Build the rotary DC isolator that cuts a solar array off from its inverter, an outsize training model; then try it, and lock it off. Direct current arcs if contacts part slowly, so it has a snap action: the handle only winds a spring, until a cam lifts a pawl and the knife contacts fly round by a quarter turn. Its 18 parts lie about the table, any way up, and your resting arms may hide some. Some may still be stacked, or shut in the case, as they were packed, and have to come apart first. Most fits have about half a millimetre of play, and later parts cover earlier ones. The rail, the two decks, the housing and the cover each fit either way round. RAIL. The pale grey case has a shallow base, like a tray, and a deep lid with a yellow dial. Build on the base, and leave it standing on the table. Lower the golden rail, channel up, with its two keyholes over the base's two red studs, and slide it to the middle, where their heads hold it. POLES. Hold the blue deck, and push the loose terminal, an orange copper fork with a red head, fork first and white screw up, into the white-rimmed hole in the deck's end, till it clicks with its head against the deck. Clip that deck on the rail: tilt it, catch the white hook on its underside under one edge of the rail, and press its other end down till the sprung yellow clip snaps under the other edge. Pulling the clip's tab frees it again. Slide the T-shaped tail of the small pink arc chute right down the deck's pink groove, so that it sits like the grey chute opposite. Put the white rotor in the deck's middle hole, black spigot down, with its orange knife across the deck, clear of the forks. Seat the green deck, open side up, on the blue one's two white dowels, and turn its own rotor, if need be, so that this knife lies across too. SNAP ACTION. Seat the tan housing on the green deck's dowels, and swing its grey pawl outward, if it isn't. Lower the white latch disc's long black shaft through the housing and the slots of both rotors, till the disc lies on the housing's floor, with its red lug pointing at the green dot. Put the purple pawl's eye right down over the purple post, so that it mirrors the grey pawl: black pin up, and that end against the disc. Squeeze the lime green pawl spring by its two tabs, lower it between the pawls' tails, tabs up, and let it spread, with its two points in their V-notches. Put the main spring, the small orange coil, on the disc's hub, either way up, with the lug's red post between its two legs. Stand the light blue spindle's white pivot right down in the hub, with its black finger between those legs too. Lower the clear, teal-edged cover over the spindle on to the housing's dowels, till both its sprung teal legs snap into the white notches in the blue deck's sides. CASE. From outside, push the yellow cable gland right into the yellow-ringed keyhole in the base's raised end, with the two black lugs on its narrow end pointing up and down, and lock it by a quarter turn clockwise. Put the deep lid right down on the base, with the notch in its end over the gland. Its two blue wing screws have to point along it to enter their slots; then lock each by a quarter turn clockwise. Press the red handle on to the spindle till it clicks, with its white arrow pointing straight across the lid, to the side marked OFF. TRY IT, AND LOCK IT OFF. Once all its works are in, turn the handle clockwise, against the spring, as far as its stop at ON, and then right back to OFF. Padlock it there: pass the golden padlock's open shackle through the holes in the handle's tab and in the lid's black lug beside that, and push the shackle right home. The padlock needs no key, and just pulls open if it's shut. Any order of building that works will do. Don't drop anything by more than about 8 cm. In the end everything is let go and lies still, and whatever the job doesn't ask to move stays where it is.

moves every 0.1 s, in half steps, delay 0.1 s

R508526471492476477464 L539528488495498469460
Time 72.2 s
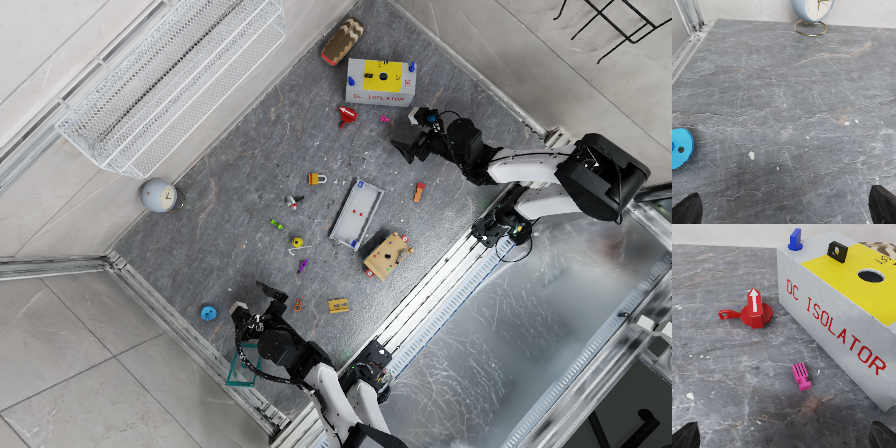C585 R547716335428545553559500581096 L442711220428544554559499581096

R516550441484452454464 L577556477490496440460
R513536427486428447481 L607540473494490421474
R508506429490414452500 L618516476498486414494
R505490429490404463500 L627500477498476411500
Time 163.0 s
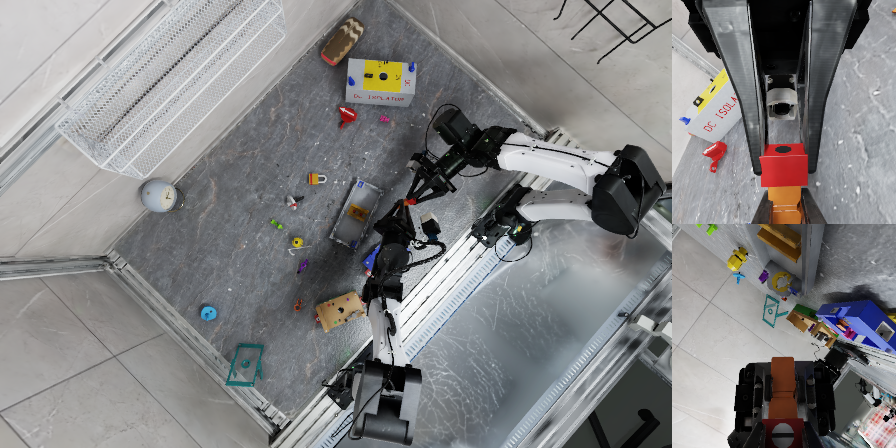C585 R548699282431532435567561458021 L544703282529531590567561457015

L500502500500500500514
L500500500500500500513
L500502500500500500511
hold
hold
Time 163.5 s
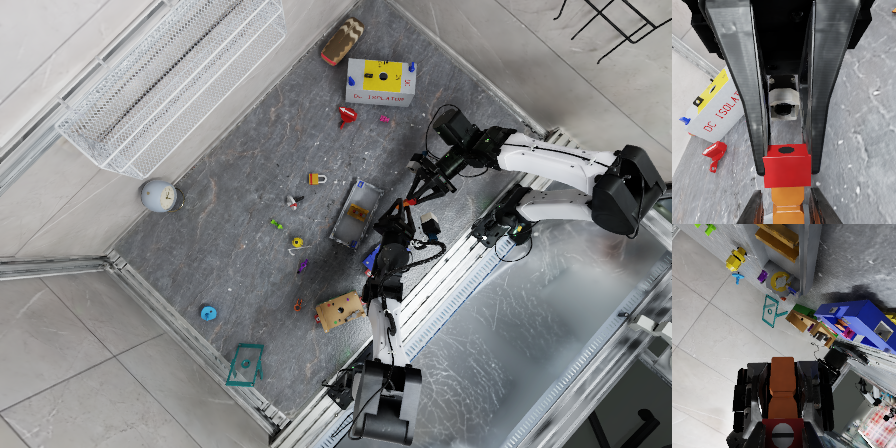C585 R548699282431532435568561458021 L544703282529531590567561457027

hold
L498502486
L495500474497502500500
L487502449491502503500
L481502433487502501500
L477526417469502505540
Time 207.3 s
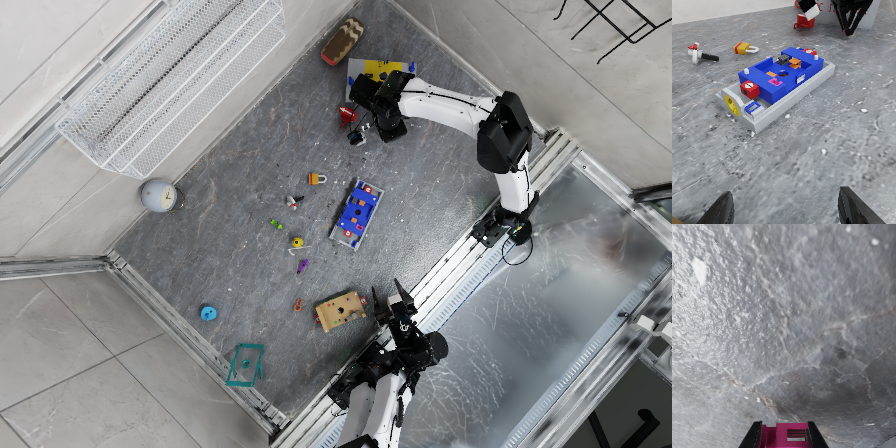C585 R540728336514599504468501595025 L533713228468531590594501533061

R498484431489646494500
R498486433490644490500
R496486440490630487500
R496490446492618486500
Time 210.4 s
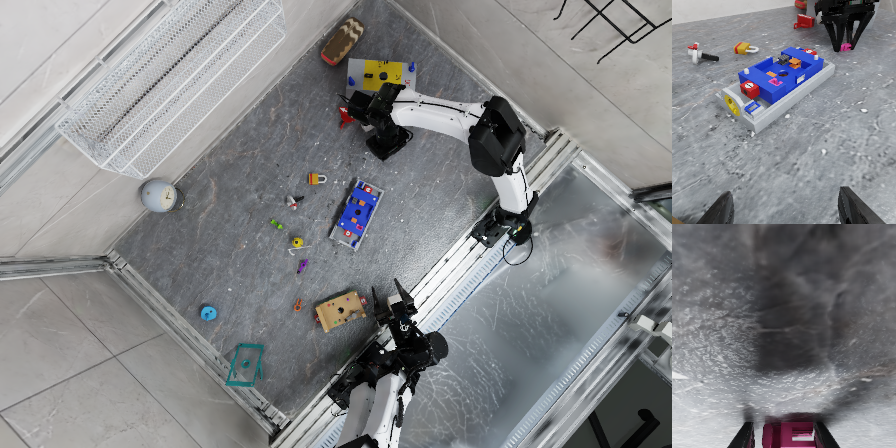C585 R539732319516596478580501561035 L533713228468531590594501533061

R494448517504488504500
R482450522507466516500
R481456524508446523500
R490464518508414529500
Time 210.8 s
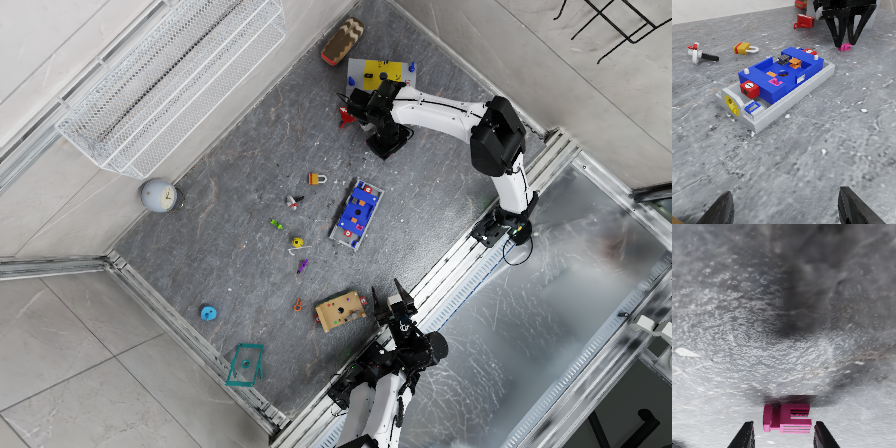C585 R539729320517596478575502566035 L533713228468531590594501533061

R491462517509390536500
R493458515512370539500
R485454519513360543500
R484456518516356540500
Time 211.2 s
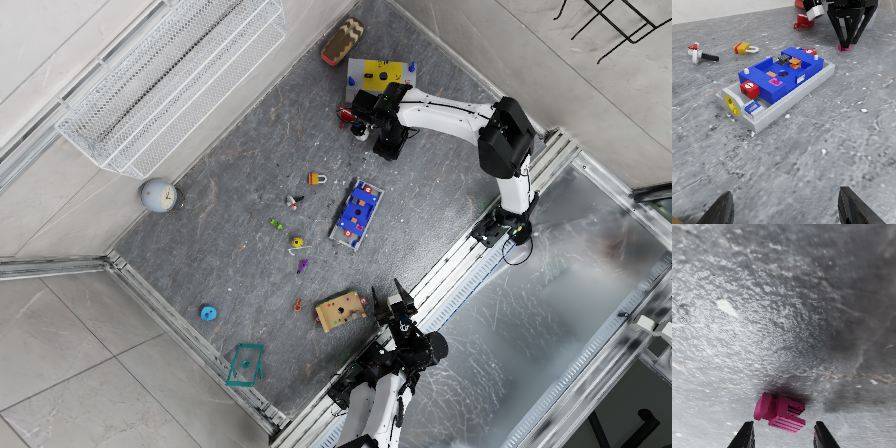C585 R542729320514598484535510593035 L533713228468531590594501533061

R484458515516356537500
R485462514518370530500
R484462512518384527500
R484464512516410523495
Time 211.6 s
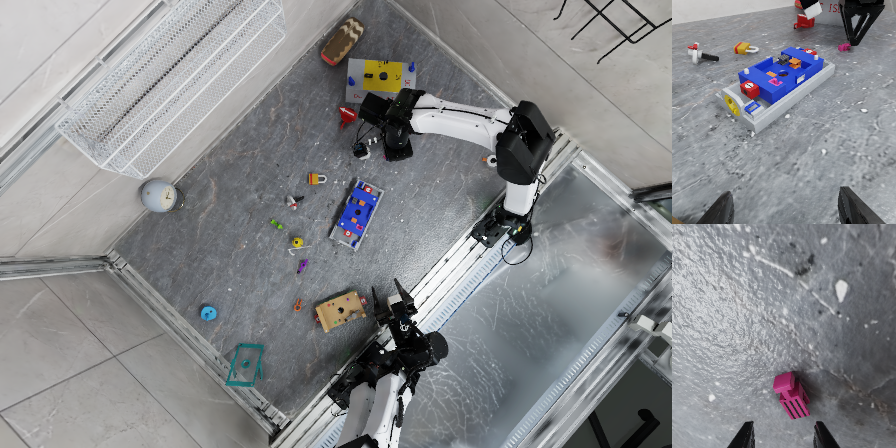C585 R543727320508599492472510596035 L533713228468531590594501533061

R486464511515432519495
R483466511512456516500
R483466511511472512500
R484468509510484510500
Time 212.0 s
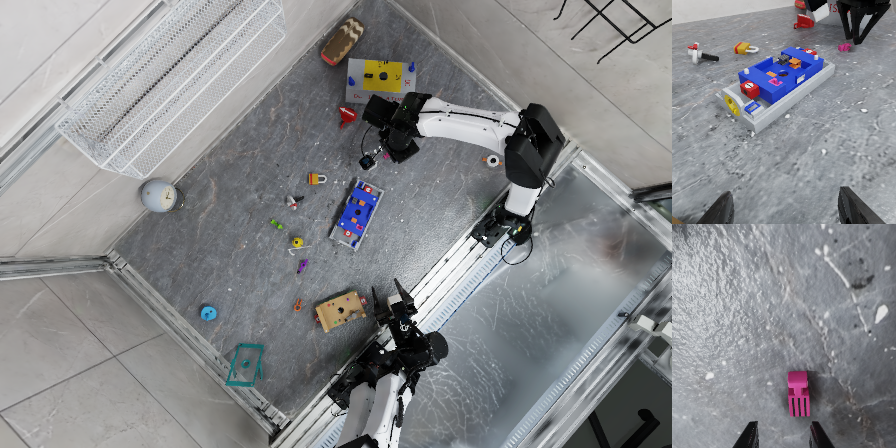C585 R543727320504600496444505583030 L533713228468531590594501533061

R484468509510490510500
R486468508508492509500
R486468508508494509500
R487470507505496509500
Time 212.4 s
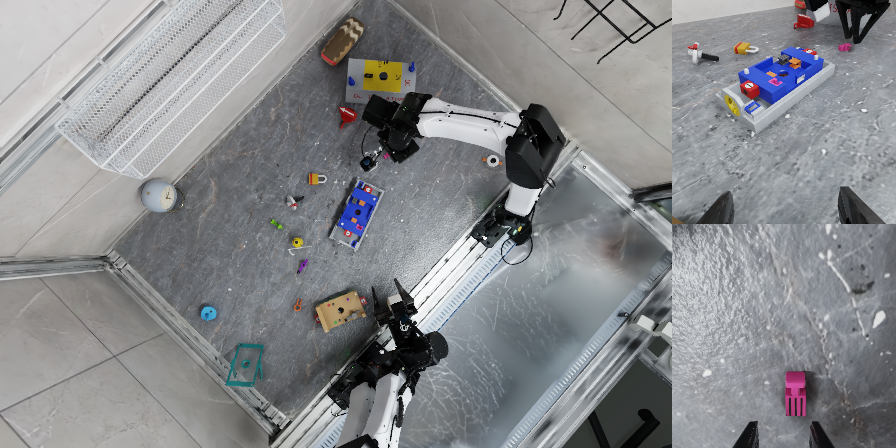C585 R543726321503600498440504580030 L533713228468531590594501533061

R490476507504498507500
R491486505
R494492506
R496496504
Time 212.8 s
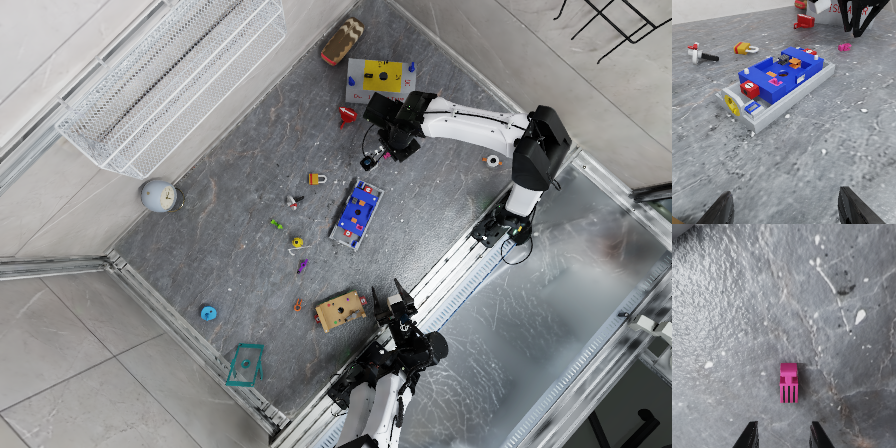C585 R542723321500600500439501579030 L533713228468531590594501533061

R497498503
hold
hold
hold
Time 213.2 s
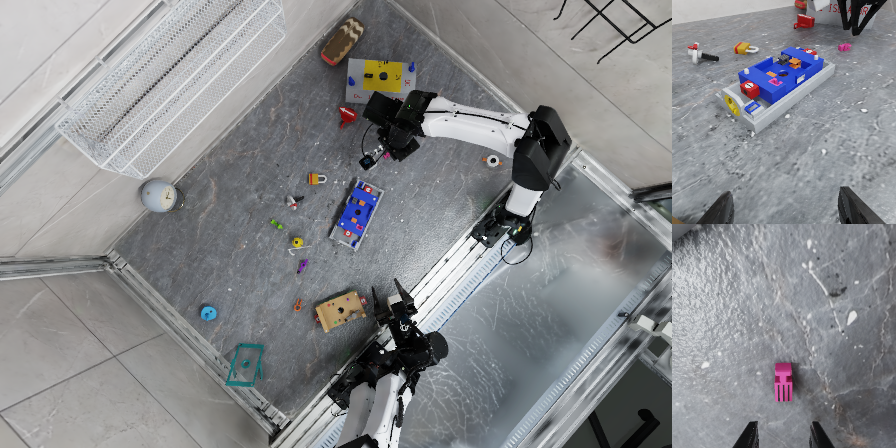C585 R541722322499600500439500579030 L533713228468531590594501533061

hold
R497514500
R496526501501500501500
R496526501
R500536500
R506542494
R510546493497502494500
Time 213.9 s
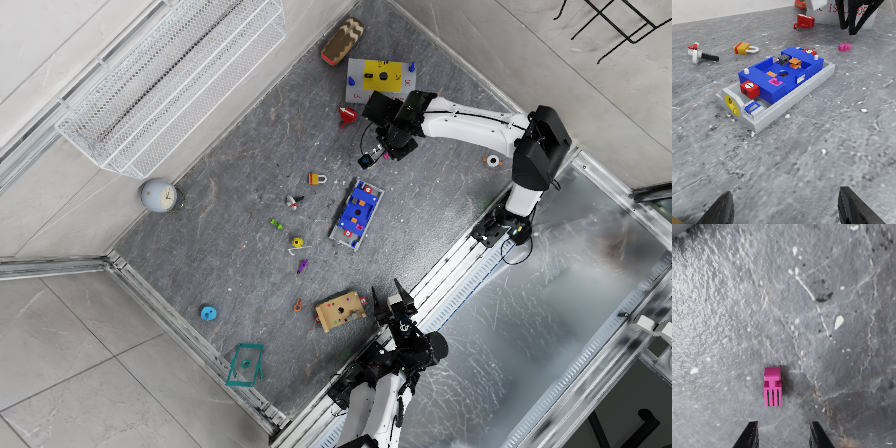C585 R539723322497600502439497579030 L533713228468531590594501533061

R510546493497502494500
R510548493496502493500
R512552492495500491500
R513552490495500491500
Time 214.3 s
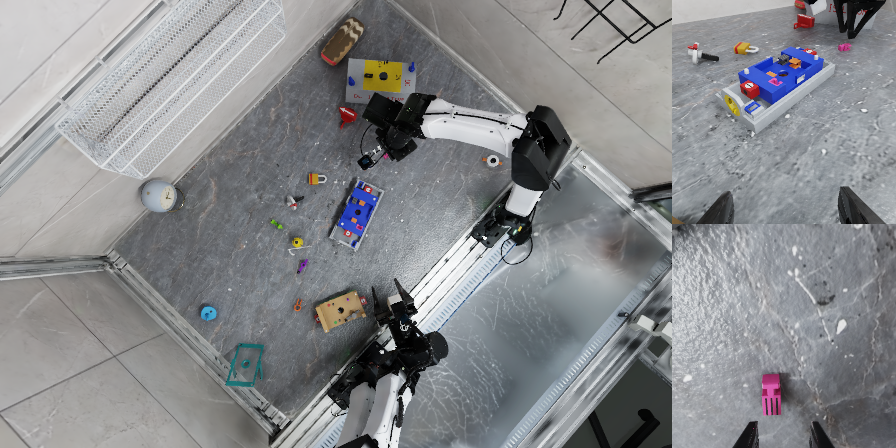C585 R539725323496600502439496579030 L533713228468531590594501533061

R516546491495500491500
R516540491496502493500
R513536490496502493500
R513534490496502493500
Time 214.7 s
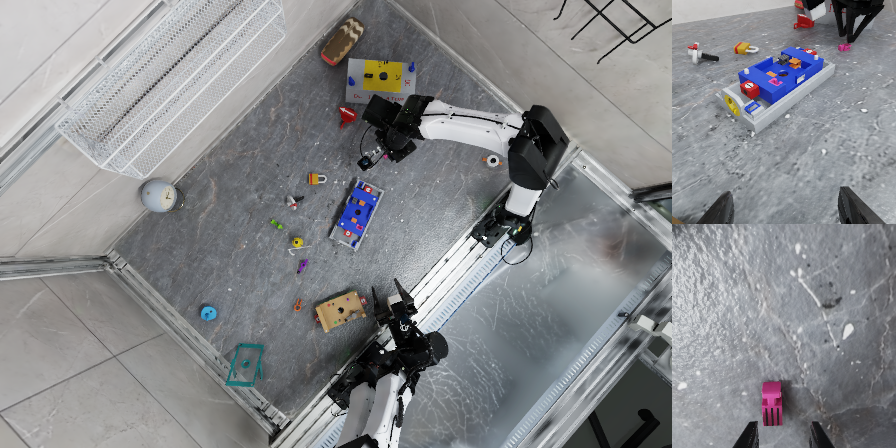C585 R539727322497600502439497579030 L533713228468531590594501533061

R512532492496500493500
R513532490496500493500
R512530492496500493500
R509520495497500494500
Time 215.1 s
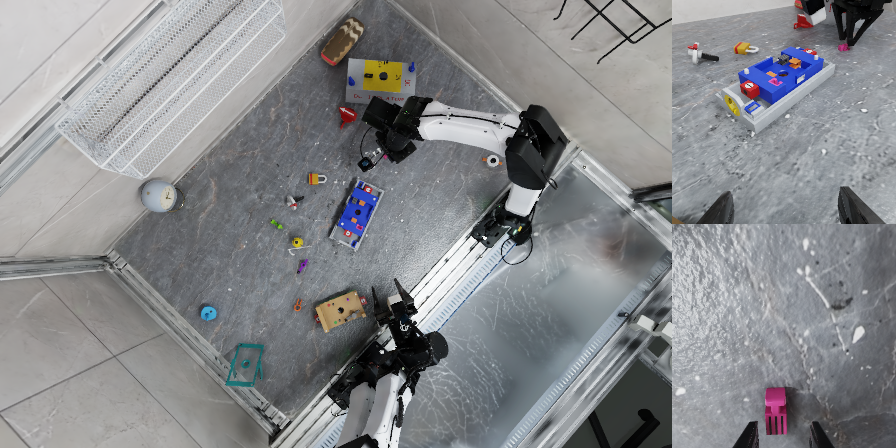C585 R540729322498600501439498579030 L533713228468531590594501533061

R503508497
hold
R500498500500500500495
R500498500500500500495
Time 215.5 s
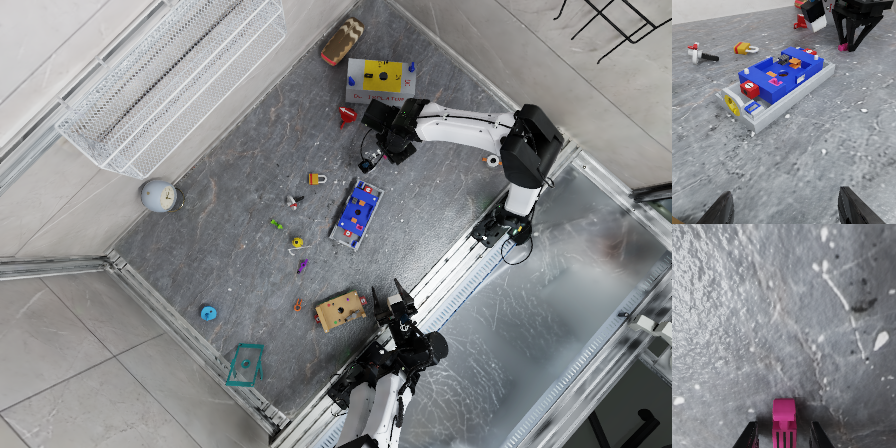C585 R541731321500600500439500579029 L533713228468531590594501533061

R500498500500500500490
R500498500500500500490
R500498500500500500490
R500498500500500500491
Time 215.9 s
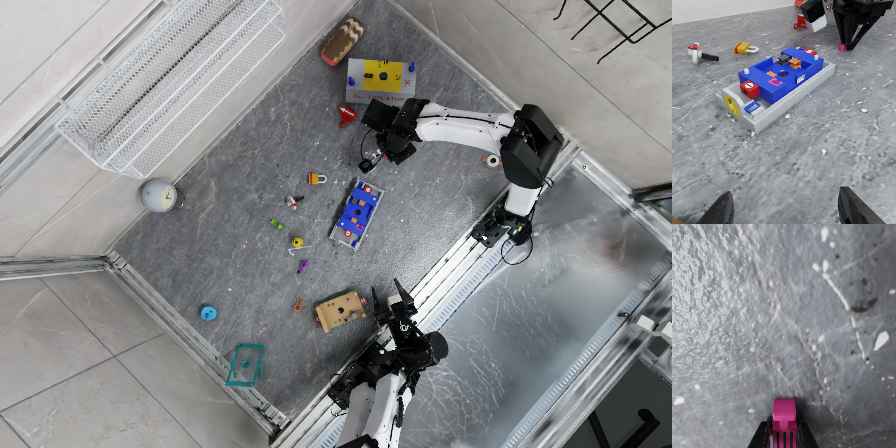C585 R541731321500600500439500579016 L533713228468531590594501533061

R500498500500500500493
R500498500500500500494
R500498500500500500495
R500498500500500500495
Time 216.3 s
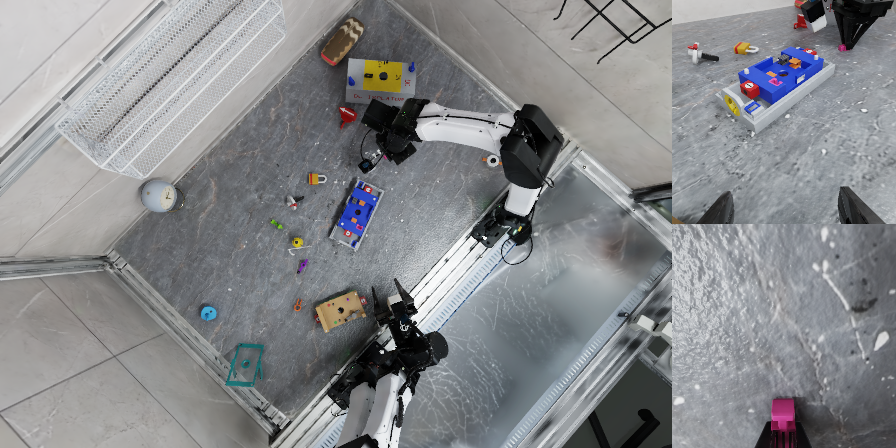C585 R541731321500600500439500579011 L533713228468531590594501533061

R500498500500500500505
hold
hold
hold
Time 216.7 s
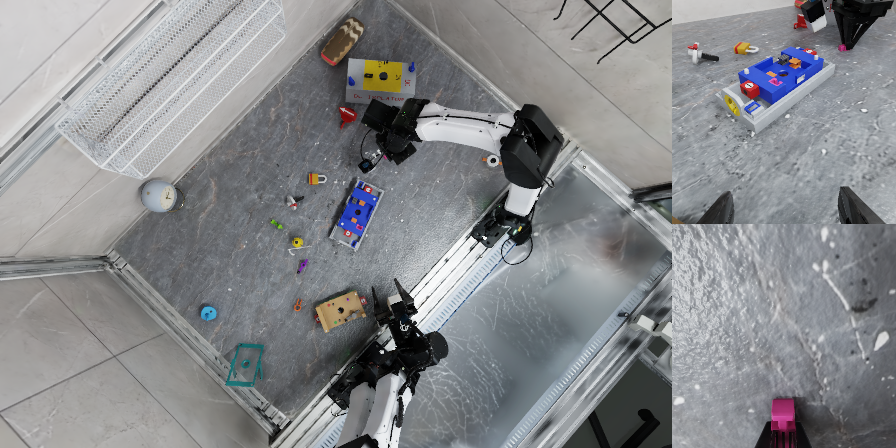C585 R541731321500600500439500579011 L533713228468531590594501533061

R501478499
R504460496499500499500
R513446485
R515436475
R530428453501496504500
R544426433501492504500
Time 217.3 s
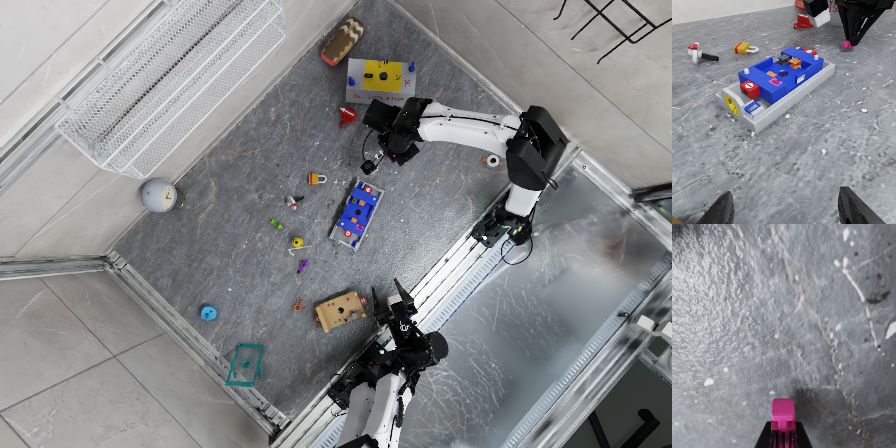C585 R543726319502600499438502579012 L533713228468531590594501533061

R550438416501488501500
R542448411500484500500
R521462411500480500500
R505474412500476500500
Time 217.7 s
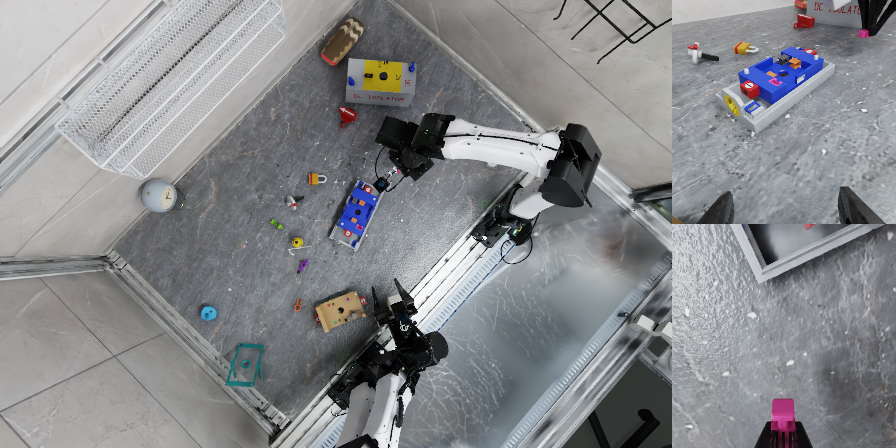C585 R548717306500600500432500573012 L533713228468531590594501533061

R496482429500480500500
R493488443500482500500
R497490465500490500500
R496490476499492501500
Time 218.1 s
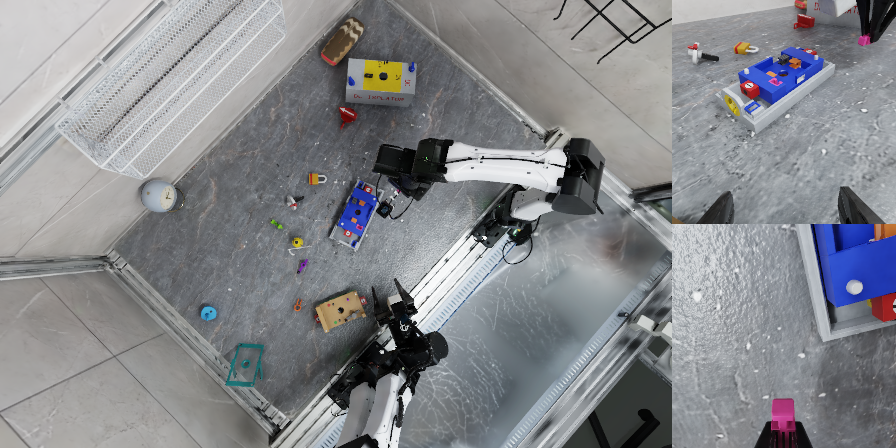C585 R547715294500600500422500563012 L533713228468531590594501533061

R489490471499490501500
R483490461499486501500
R459490439500478500500
R438490423500472500500
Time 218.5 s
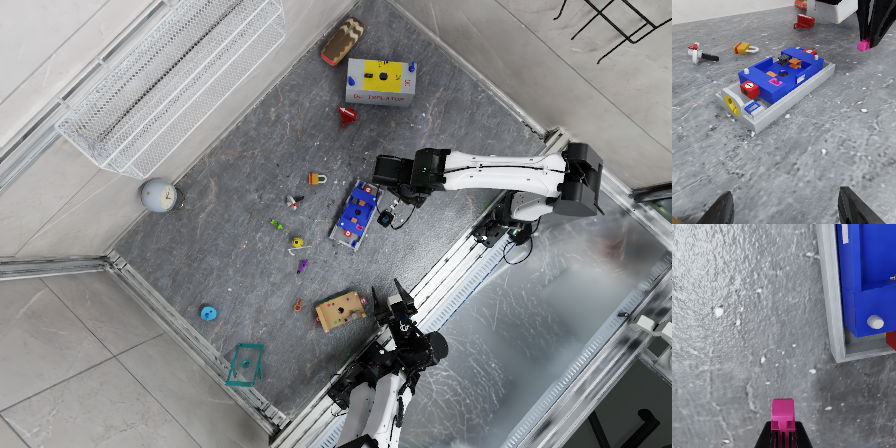C585 R546715288501600500418501557012 L533713228468531590594501533061

R414494424500474500500
R404498434500480500500
R402496452499488501500
R406496465500494503500
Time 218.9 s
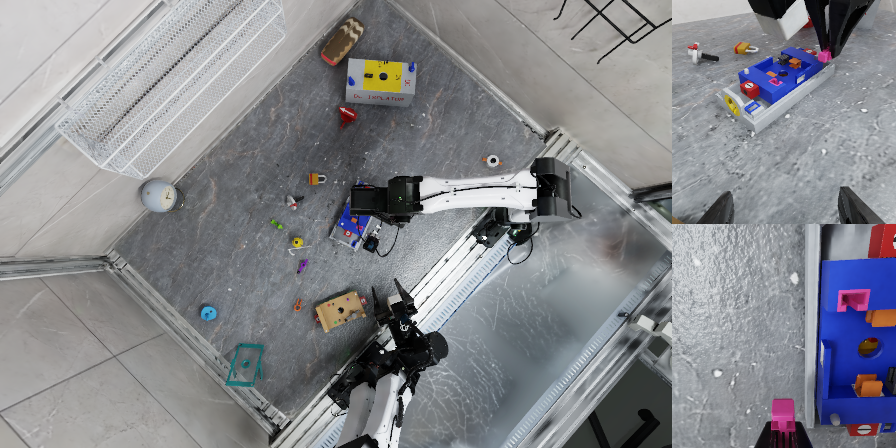C585 R532714275500600500410500544012 L533713228468531590594501533061

R428502477500496503500
R445510483
R476520492
R492528497
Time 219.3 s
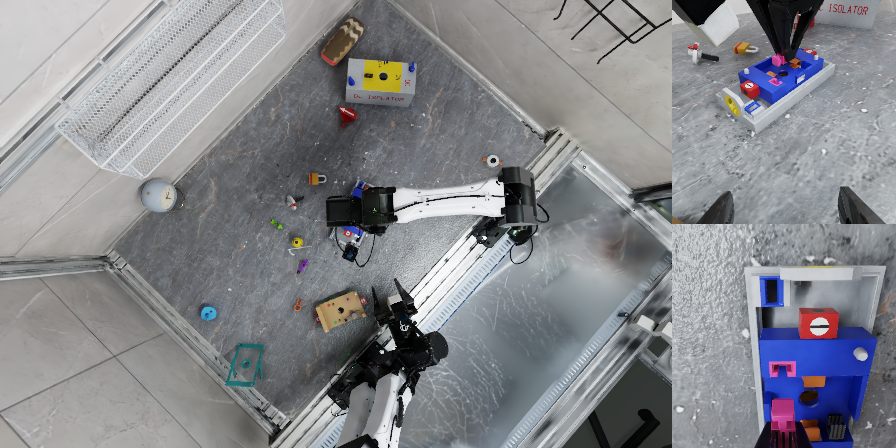C585 R520715271498600500409499541012 L533713228468531590594501533061

R500520500
R503516500
R500510500
R497506500
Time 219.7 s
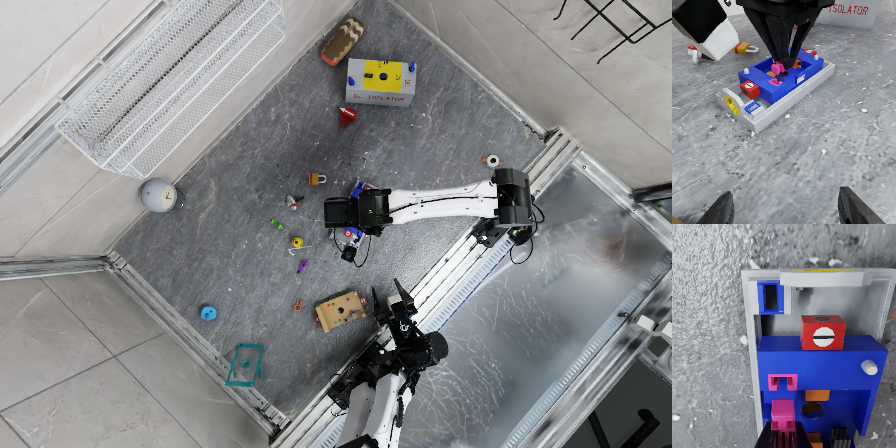C585 R520718271500600500409500541012 L533713228468531590594501533061

R497504500
R499504501
R499504501
R500504500
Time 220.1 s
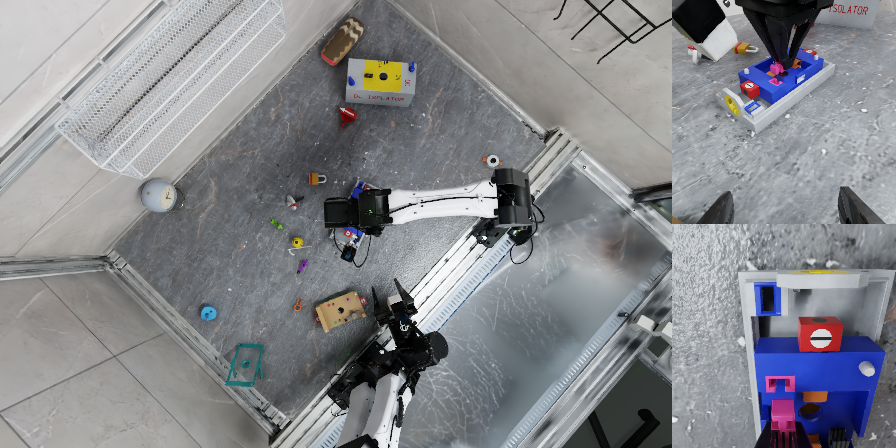C585 R519718271499600500409499541012 L533713228468531590594501533061

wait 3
R500504500
R500506500
R501508499
R501510499
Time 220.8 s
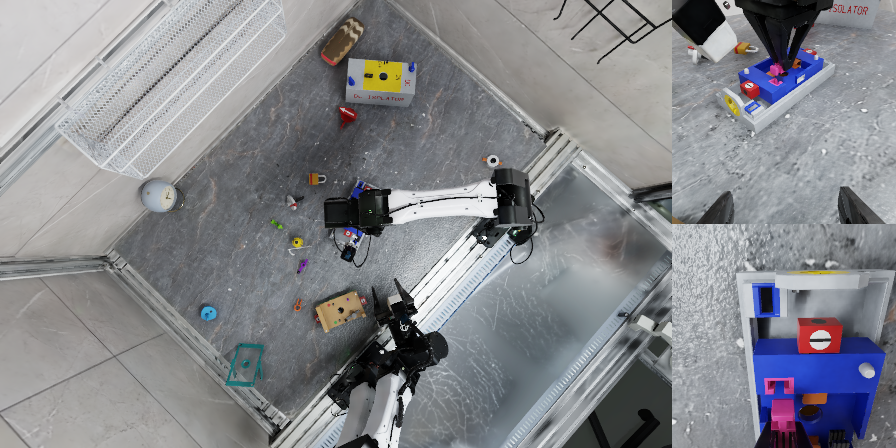C585 R519718271499600500409499542012 L533713228468531590594501533061

R501510499
R501508499500500497500
R501506499
R500504497
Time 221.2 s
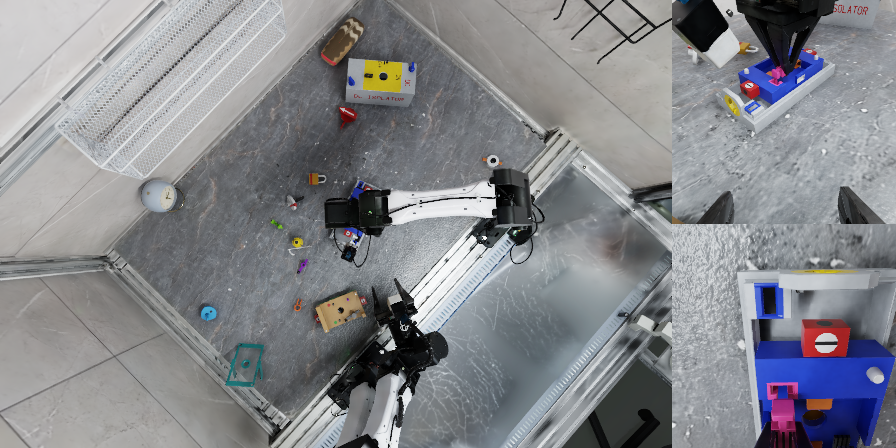C585 R520720271500600500409500542012 L533713228468531590594501533061

hold
hold
hold
hold
hold
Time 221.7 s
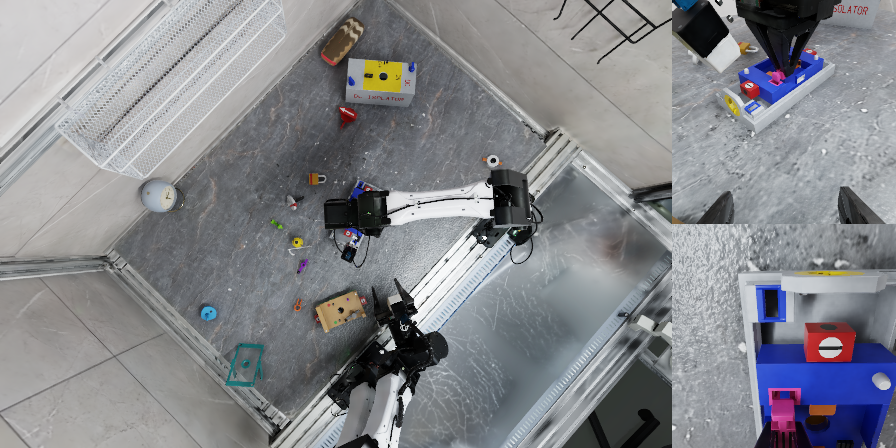C585 R520720271501600500409500542012 L533713228468531590594501533061

R497496500
R497496500
R496496501
R494498500
R494500500
R497506500
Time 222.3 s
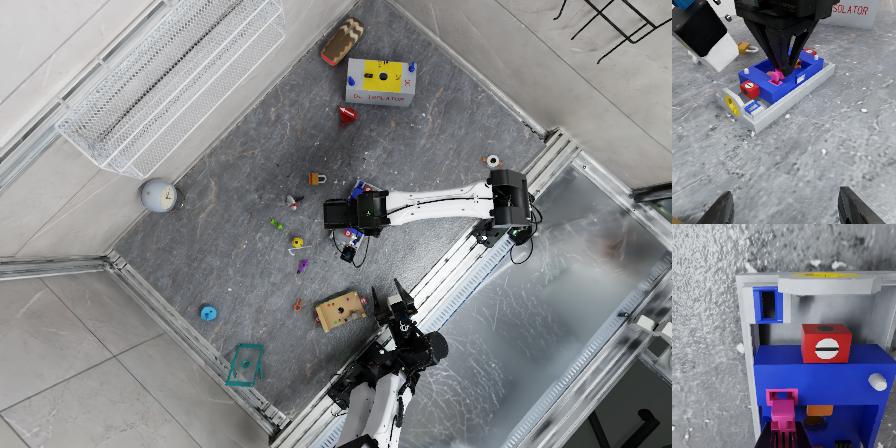C585 R519720270500600500409500542012 L533713228468531590594501533061

R500510500
R499514501
R499516501
R501520501
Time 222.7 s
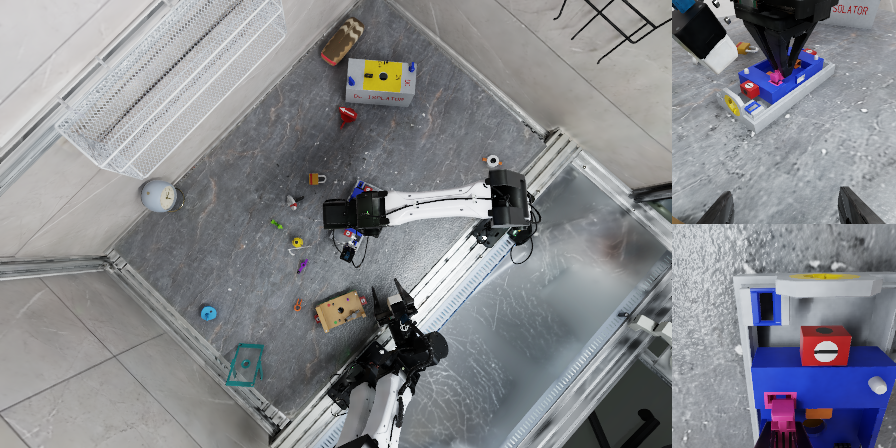C585 R519721270500600500409500542012 L533713228468531590594501533061

R504524502
R504524502
R503522503
R500516503
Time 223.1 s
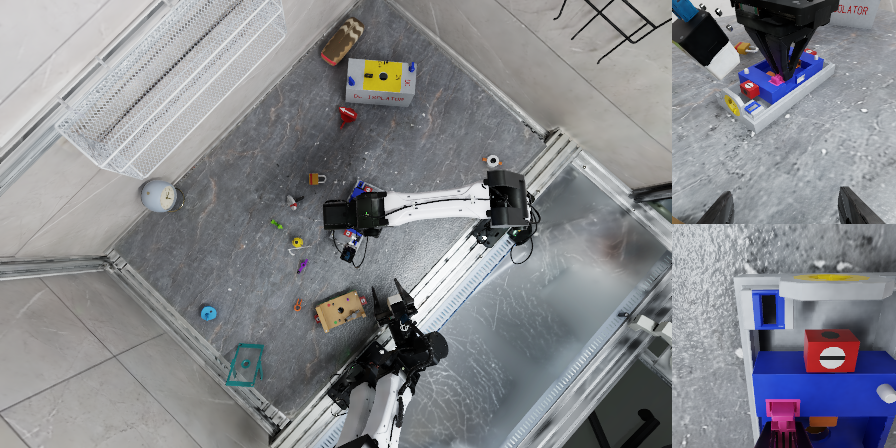C585 R520722270501600500409501541012 L533713228468531590594501533061

R501514504
R501514504
R501514504
R501510501
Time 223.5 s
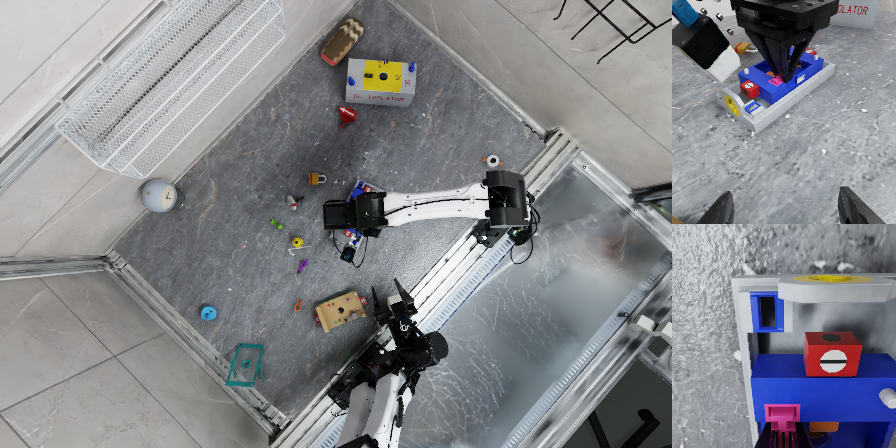C585 R520723270501600500409501541012 L533713228468531590594501533061

R501506501
hold
hold
hold
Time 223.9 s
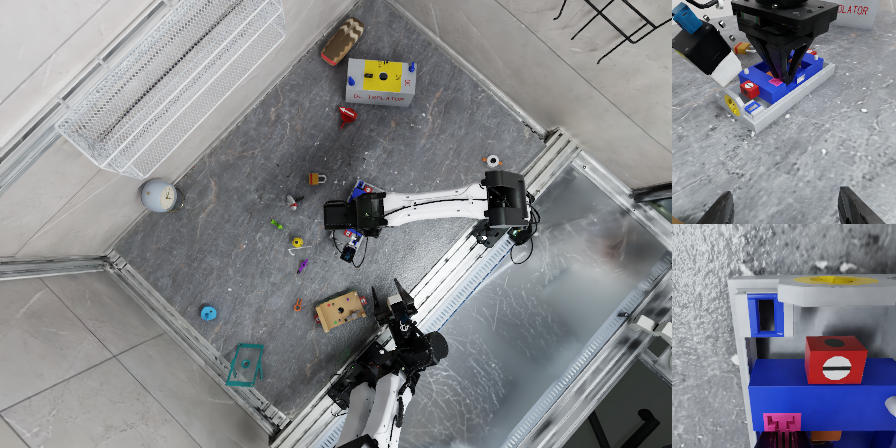C585 R520724270500600500409500541012 L533713228468531590594501533061

hold
hold
R501502499
hold
R501504499
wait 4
R501502501500500500514
hold
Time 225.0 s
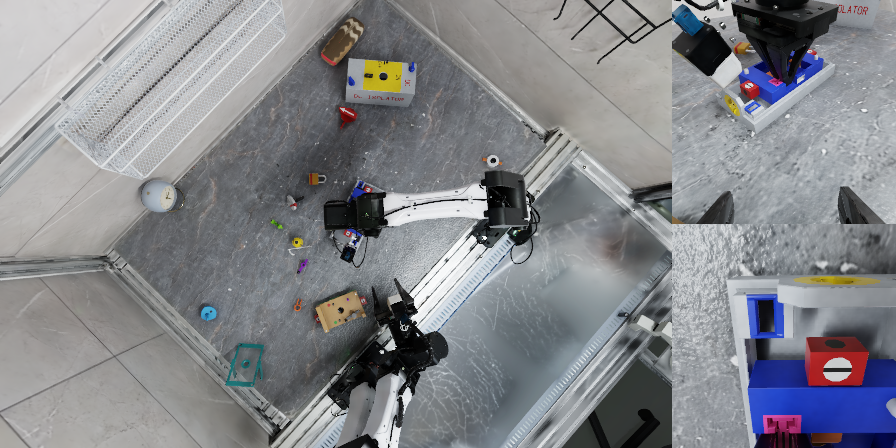C585 R520724270500600500409500541013 L533713228468531590594501533061

hold
R494498500500500503491
R494498500500500503495
R497498500500500503494
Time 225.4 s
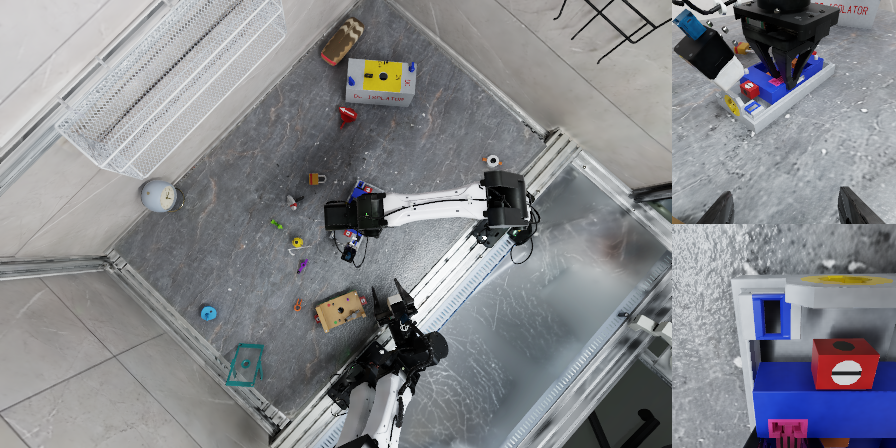C585 R520725270501600500409501541019 L533713228468531590594501533061

hold
hold
hold
hold
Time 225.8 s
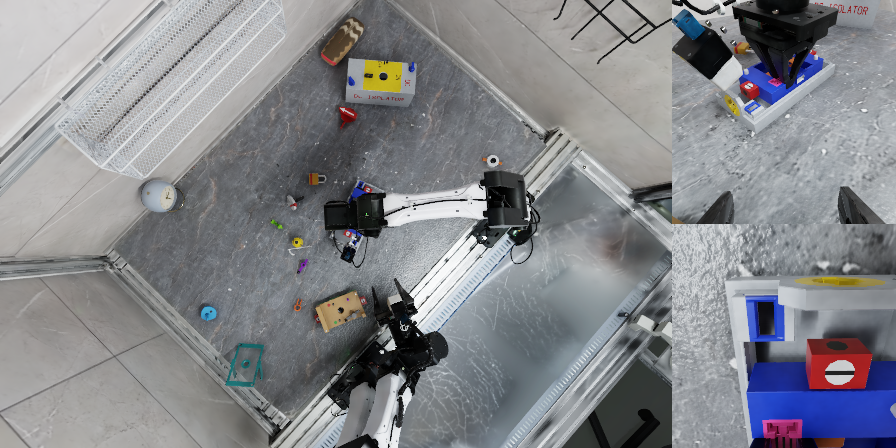C585 R520725270500600500409500541016 L533713228468531590594501533061

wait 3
R506488500500500497500
R511480500500500494500
R508464500
R506450500
R508438506500504500535
